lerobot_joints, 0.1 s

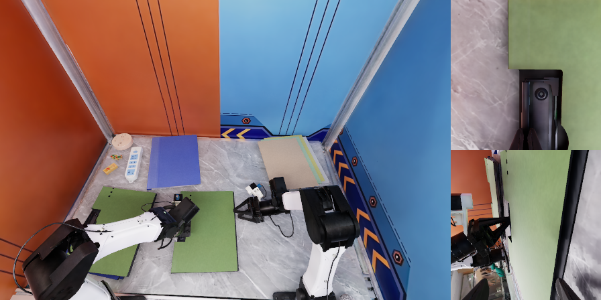R joints 7 112 49 -13 -70 16, 295 -110 46, -3 94 -33, 1 -33 -94, 57. L joints -44 95 49 -30 -16 -42, 256 123 18, 36 4 -93, 1 -100 -5, 6. Camera -56 -40 835, 65 -2 -76, -2 -100 1
{"right_j1.pos": 6.9, "right_j2.pos": 112.3, "right_j3.pos": 49.0, "right_j4.pos": -12.9, "right_j5.pos": -70.2, "right_j6.pos": 15.5, "right_grip.pos": 60, "left_j1.pos": -43.6, "left_j2.pos": 95.1, "left_j3.pos": 48.8, "left_j4.pos": -30.3, "left_j5.pos": -16.4, "left_j6.pos": -41.8, "left_grip.pos": 6}

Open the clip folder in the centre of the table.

{"right_j1.pos": 8.5, "right_j2.pos": 112.8, "right_j3.pos": 46.8, "right_j4.pos": -5.4, "right_j5.pos": -68.8, "right_j6.pos": 20.8, "right_grip.pos": 60, "left_j1.pos": -44.0, "left_j2.pos": 94.8, "left_j3.pos": 48.3, "left_j4.pos": -29.7, "left_j5.pos": -16.1, "left_j6.pos": -42.2, "left_grip.pos": 1}
